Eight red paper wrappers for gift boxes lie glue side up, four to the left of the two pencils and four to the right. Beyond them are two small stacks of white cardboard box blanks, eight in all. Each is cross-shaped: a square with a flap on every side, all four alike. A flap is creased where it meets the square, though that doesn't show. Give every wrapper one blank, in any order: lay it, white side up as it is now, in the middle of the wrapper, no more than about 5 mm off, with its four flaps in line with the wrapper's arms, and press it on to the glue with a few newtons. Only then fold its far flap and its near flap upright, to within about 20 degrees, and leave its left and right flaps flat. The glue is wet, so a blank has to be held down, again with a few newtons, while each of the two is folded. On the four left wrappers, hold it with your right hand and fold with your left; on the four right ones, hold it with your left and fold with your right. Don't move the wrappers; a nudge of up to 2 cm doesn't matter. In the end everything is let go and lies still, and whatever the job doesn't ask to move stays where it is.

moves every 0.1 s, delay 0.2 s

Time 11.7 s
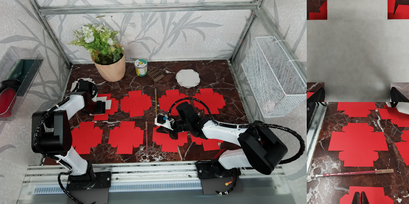C558 R498699335416554505506500600002 L417710366498596528600500508079

L550487440506499500500
L546490439505498500500
L540492444504496500500
L534493448504494500500
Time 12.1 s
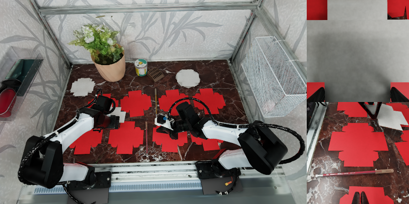C558 R498699335416554505506500600002 L438707346501595531600500496079

L525496458504492500500
L519499465504491500500
L509504479505490499500
L503508489505491499500
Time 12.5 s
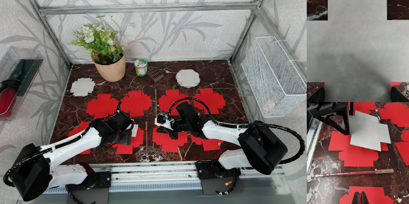C558 R498699335416554505506500600002 L453707328503595530599501489079

L497510498505491499500
L497510504506493499500
L499504507506495498500
L500499508507496497500
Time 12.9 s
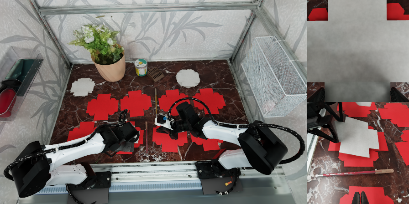C558 R498699335416554505506500600002 L455711322500596529600502494079

L501496508506497497500
L499495507506497498500
L498495506506497499500
L498495506505497499500
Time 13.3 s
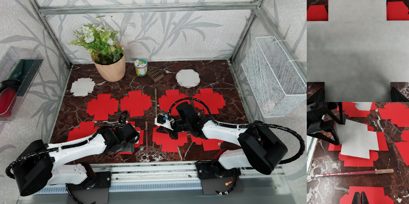C558 R498699335416554505506500600002 L455713322500595530600501495079

L498495505505498499500
L500495504504499498500
L500496502503499498500
L500498501
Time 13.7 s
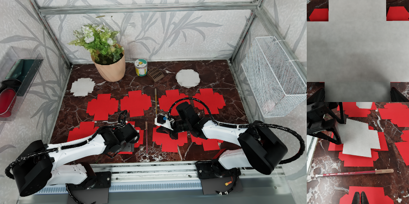C558 R498699335416554505506500600002 L455713323499594533600502497079

hold
hold
hold
L501502499502500500500
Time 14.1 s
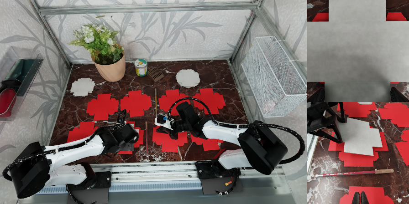C558 R498699335416554505506500600002 L455712323500594535600500498079

L502504500505500500500
L502508500505500500500
L501509502503499499500
L501508504
L502508504
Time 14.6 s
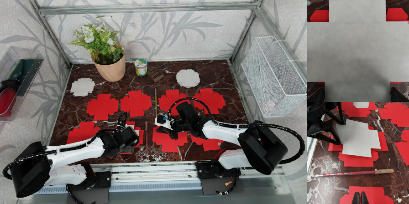C558 R498699335416554505506500600002 L455714322500593538600501497079

L502508503497500500500
L501508501494500501500
L501507501491500501500
L503505500488501500500
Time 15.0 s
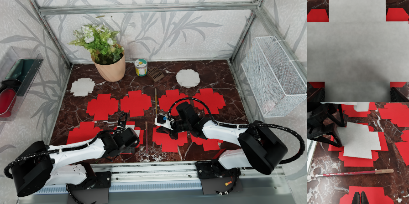C558 R498699335416554505506500600002 L455716323501592538600500498079

L505504500489502499500
L505504498491503499500
L504506496493503500500
L504507497495503500500
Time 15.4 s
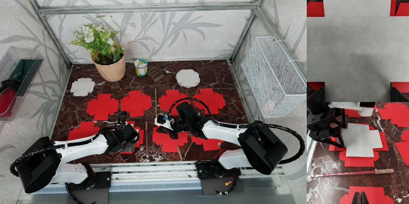C558 R498699335416554505506500600002 L454718324499595531600501501079

L504505497496503499500
L504503498496503499500
L504502498496503499500
L504502498496502499500
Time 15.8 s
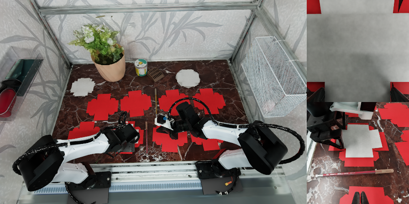C558 R498699335416554505506500600002 L455719323499596529600501500079

L503502498497502499500
L504502498497502499500
L503502498497502499500
L503501499
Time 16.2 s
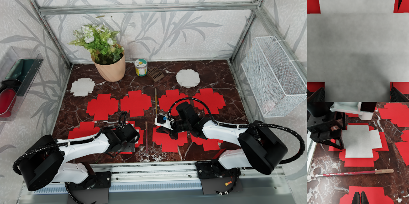C558 R498699335416554505506500600002 L455720323499596529600501500079

L502499500
L502499500
L502499500
L502499500
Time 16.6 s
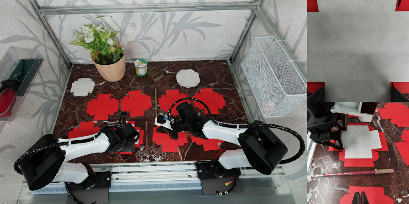C558 R498699335416554505506500600002 L455720323500596527600501499079

L502499500
hold
hold
hold
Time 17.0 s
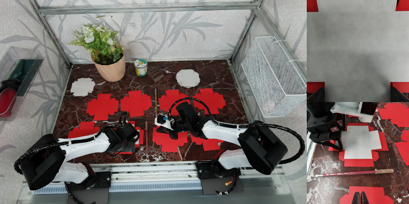C558 R498699335416554505506500600002 L455720323500597526600500498079

hold
hold
R495501501 L500500501501500500514
R490503501 L500500501501500500513
R478507502 L500493500501500500509
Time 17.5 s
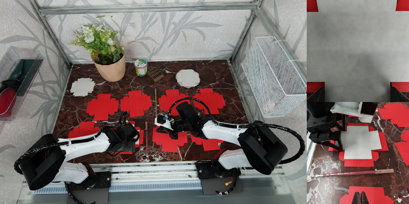C558 R498699335416554505505500600002 L455720323501597526600500498081

R468507506 L500486500
R456507510501503502500 L499480498
R448505514502504504500 L497477497
R443505516502505504500 L493485493497493500489
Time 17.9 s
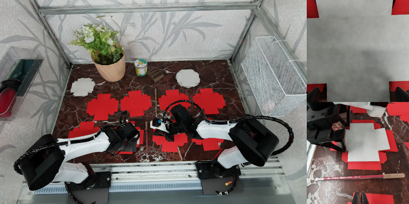C558 R492704333418557501502502600002 L456718323501596527600499498091

R441505517502505505500 L490493490495487499489
R443503517502505505500 L487501485490476495471
R447504516502505505500 L487503483488467491477
R457506514501505504500 L486503481485457487464
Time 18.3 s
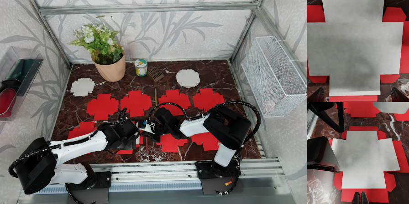C558 R475710334418557501502501600002 L457713323502597526600497503076

R466508511501505504500 L486504479483451485476
R480511509500504503500 L485507476482449485464
R488513507500503503500 L484509473480450486476
R494512506500503502500 L486513474482456488476
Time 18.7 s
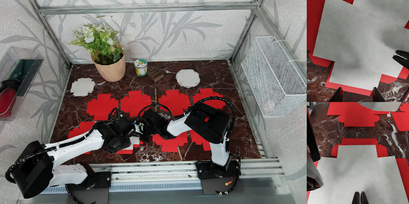C558 R462715336417555503504500600002 L455712321508598517590485541030

R496510506501503502500 L488516476483461489488
R501512503499503499500 L491519481488473493500
R506516500498502497500 L494520488491482496500
R511521498497502494500 L498515495495490497500
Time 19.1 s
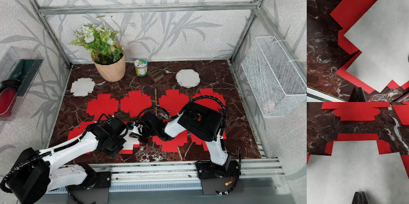C558 R461719337417555504505501600002 L451715316516598508563484576000

R514525497496502492500 L498513499497494499500
R514525497496502492500 L496510497497496500500
R514525497495502492500 L495509495497497501500
R514525496495502492500 L494508493497497501500
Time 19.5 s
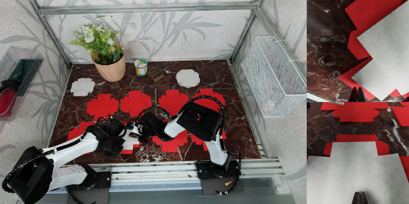C558 R461720337416554505505500600002 L452718316519598506555484582000

R513525496495502492500 L493508492496497501500
R513525496495502492500 L493508491496497502500
R514525497495502492500 L493508491496497502500
R513524496495502492500 L494506491497498502500
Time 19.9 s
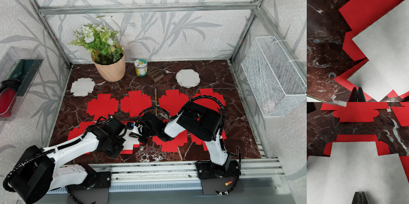C558 R461720337416554505505500600002 L452718317520598507554483582000

R513524495495502492500 L496504494
R513524495495502492500 L498502497
R513524495495502492500 L499500498
R513524495495502491500
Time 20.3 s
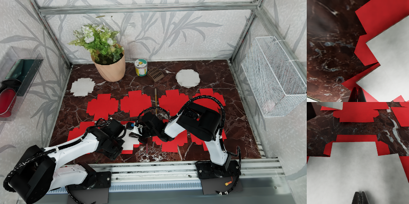C558 R461720337416554505505500600002 L451720315518598505553486584000

R513524495495502491500
R513524496495502491500 L499499505502499501500
R513524496495502491500 L499499511505498501500
R513524496495502491500 L500498513506498501500
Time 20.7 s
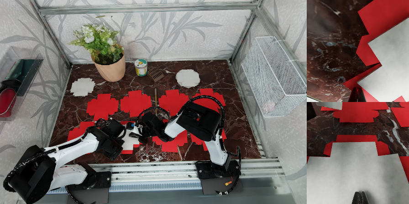C558 R461720337416554505505499600002 L451720315518598505552486584000

R513523496495502491500 L500497514507498501500
R513524496495502491500 L500494512505499501500
R513524496495502491500 L500491512504499502500
R513524496495502491500 L500487515505499503500
R513524496495502491500 L501483518506499503500
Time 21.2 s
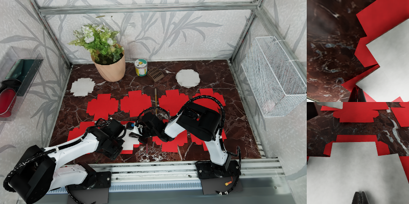C558 R461720337416554505506500600002 L451720315518598506552486584000

R513523496495502491500 L501482521508499503500
R513524496495502491500 L500484522509499503500
R513524496495502491500 L500485523510499503500
R513524496495502491500 L501486525511499503500
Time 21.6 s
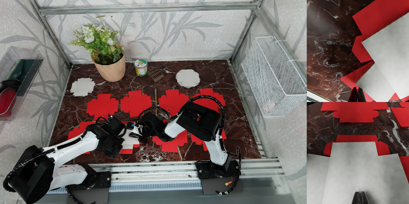C558 R461720337416554505506500600002 L450717316516599506552487585000

R513523496495502491500 L501487527512500503500
R513524495495502491500 L501488528514500503500
R513524495495502491500 L501490527513500502500
R513524496495502491500 L501490526512499502500
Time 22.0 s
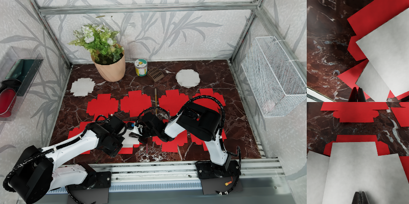C558 R461720337416554505506500600002 L450716317515599507552486584000

R513524496495502491500 L500485526512499502500
R513524496495502491500 L498479526512499502500
R513524496495502491500 L495477529510498501500
R513524496495502491500 L491478529507498501500
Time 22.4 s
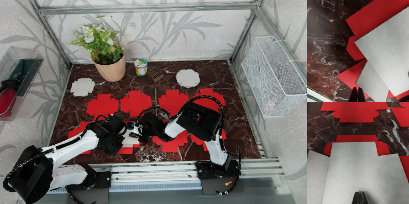C558 R461720337416554505506500600002 L450715318514599508552486584000

R513524496495502491500 L491484536498496499500
R513524496495502491500 L492491542491496498500
R513524496495502491500 L498495553486496496500
R513524495495502491500 L503496557485497494500
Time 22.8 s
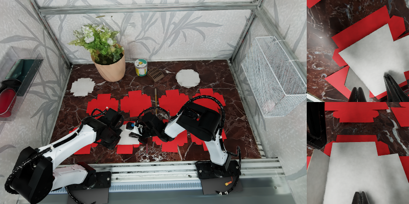C558 R461720337416554505506500600002 L447710328513598512545484588000

R513523495495502491500 L507496558490500496500
R513524496495502491500 L507499556494502499500
R513524496495502491500 L508506543497503503500
R513524496495502491500 L508513535498503506500
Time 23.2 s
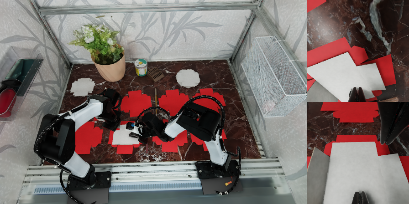C558 R461720337416554505506500600002 L447710347515599499537495593000

R513524496495502491500 L508519520498503507500
R513524496495502491500 L507522511499502507500
R513524496495501491500 L508520504501502505500
R513524496495501491500 L507517503502501503500
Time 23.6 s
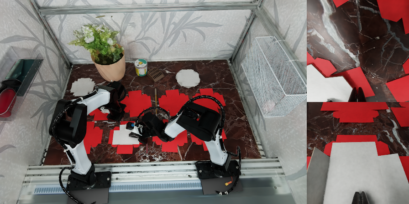C558 R461720337416554505506500600002 L450715357512599495539500592000

R513524495495501491500 L503512501502500502500
R512524494495501491500 L500510497
R512524494495501491500 L499507498
R513524495495501491500 L499504501
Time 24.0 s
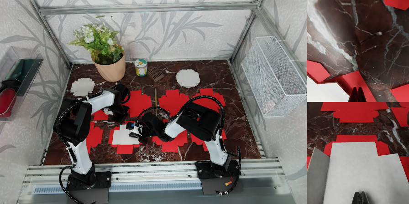C558 R461720337416554505506500600002 L452719356510599495540501592000

R513524495495501491500 L500502503
R513524495495501491500 L500501504502500502500
R512524494495501491500 L499501503
R512524495495501491500 L499501503
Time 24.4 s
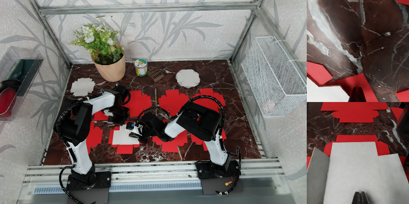C558 R461720337416554505506500600002 L452720356510599494540501592000

R513524495495501491500 L499501503
R513524495495501491500 L499501502
R513524495495501491500
R512524494495501491500
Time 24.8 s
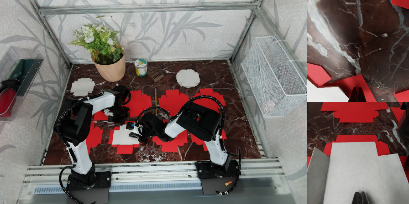C558 R461720337416554505506500600002 L452720356508600496540501592000

R512524495495501491500
R513524495495501491500
R513524495495501491500 L501501494497500500500
R512524494495501491500 L501500488494501499500
R512524494495501491500 L501499486494500499500
R513524495495501491500 L500498485493500499500
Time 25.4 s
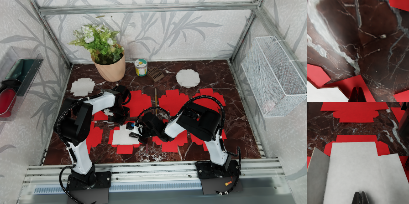C558 R461720337416554505506500600002 L452720356508600496540501592000

R513524496495501491500 L501495486494500498500
R513524495495501491500 L501491486495500498500
R512524494495501491500 L501488484494500497500
R512524494495501491500 L500484481494500497500
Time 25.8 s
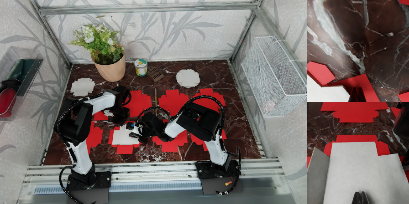C558 R461720337416554505506500600002 L451720355507600494540503592000

R513524495495501491500 L500482478493500497500
R513524495495501491500 L500481475491500496500
R513524495495501491500 L500483474491500497500
R512524495495501491500 L501486475490500497500
R513524495495501491500 L501488476490500497500
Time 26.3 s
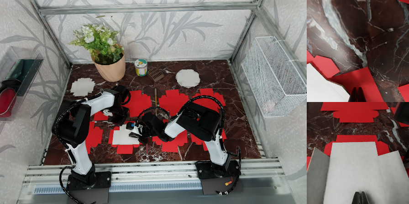C558 R461720337416554505506500600002 L452717354508599494540502592000

R513524495495501491500 L500490477491500497500
R512523494495501491500 L500491480492500497500
R512524494495501491500 L500492482493500497500
R512524494495501491500 L500493483494500498500
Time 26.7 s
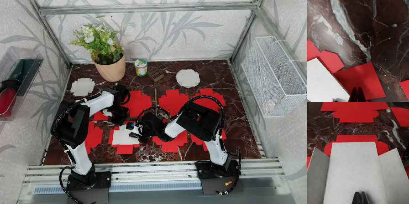C558 R461720337416554505506500600002 L452716353509599492540503592000

R513524495495501491500 L500493486495500498500
R513524495495501491500 L500493489497500498500
R513524495495501491500 L501494491497500498500
R513524495495501491500 L501494492498500498500
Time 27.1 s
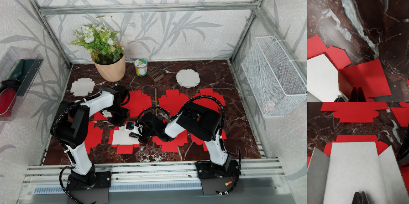C558 R461720337416554505506500600002 L452716350509599489540507591000

R513523495495501491500 L501494493
R512524495495501491500 L500495496
R512524494495501491500 L501496499
R512524494495501491500
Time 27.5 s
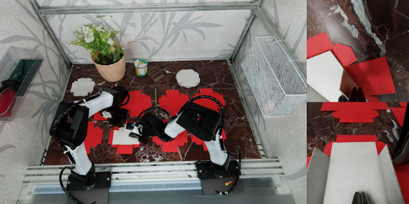C558 R461720337416554505506500600002 L452715348510599487540508591000

R513524495495501491500
R513524495495501491500
R513524495495501491500
R513524495495501491500 L500498502
R513524495495501491500 L500496502
R512524494495501491500 L500492503
R512524494495501491500 L500488505
R512524495495501491500 L498486505502501499500
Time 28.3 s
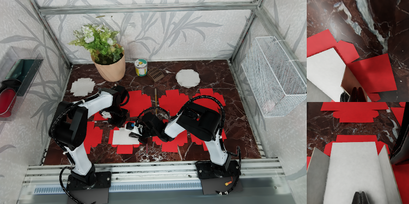C558 R461720337416554505506500600002 L452714348511598486540509591000

R513524495495501491500 L497486504503502498500
R513524495495501491500 L493490493508504494500
R513524495495501491500 L490493484513507490500
R513524495495501491500 L488498473516508487500
